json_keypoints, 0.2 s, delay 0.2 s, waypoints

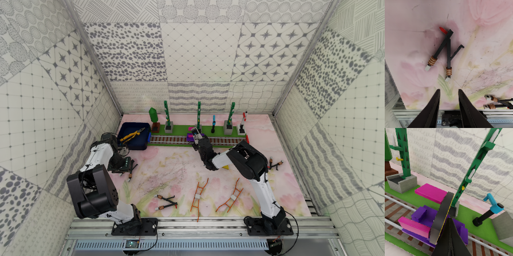R 479 9 83, 96 20 -20, 26 -91 33, 0. L 240 394 86, 5 -3 -100, 8 -100 3, 34. Camera -135 44 878, 64 0 -76, 0 -100 0
{"right": {"points": [364.3, -15.4, 106.9, 476.8, 18.2, 80.1, 482.0, 0.0, 86.7]}, "left": {"points": [234.6, 397.5, 205.7, 242.3, 367.4, 86.8, 237.9, 420.7, 85.0]}}

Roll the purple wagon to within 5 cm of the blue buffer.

{"right": {"points": [366.0, 32.7, 91.3, 478.2, 61.9, 58.6, 483.1, 43.7, 65.3]}, "left": {"points": [234.2, 397.9, 205.7, 242.0, 367.8, 86.8, 238.2, 420.3, 84.9]}}
